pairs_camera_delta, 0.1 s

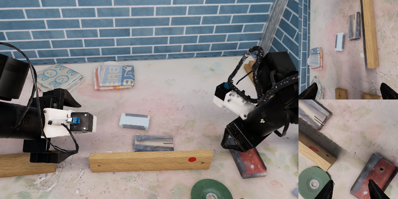R 200 94 602, -31 48 82, 76 -39 52, 54. L -159 61 525, 50 19 85, -2 98 -21, 93. Camera 561, 3 -75 -66

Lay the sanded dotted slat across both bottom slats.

R: position x=-31 y=-8 z=-14 rotation rx=+2.4 ry=-13.8 rz=-7.7 grip=+1 | L: position x=-6 y=-16 z=-8 rotation rx=+7.1 ry=-6.0 rz=+1.3 grip=+1
